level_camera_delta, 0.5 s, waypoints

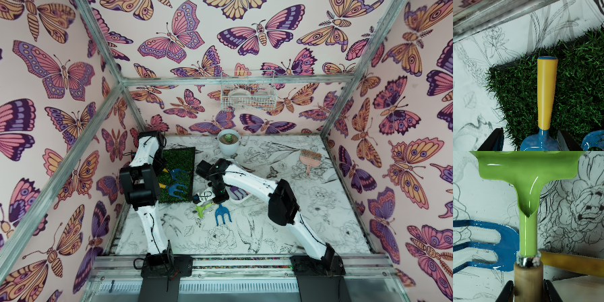R -51 819 376, -10 99 -5, -41 1 91, 23. L -362 789 484, -28 94 -20, 28 28 92, 43. Camera 905, -1 77 63, 100 1 0

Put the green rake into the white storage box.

R535462538505555505477 L500500500500500500499
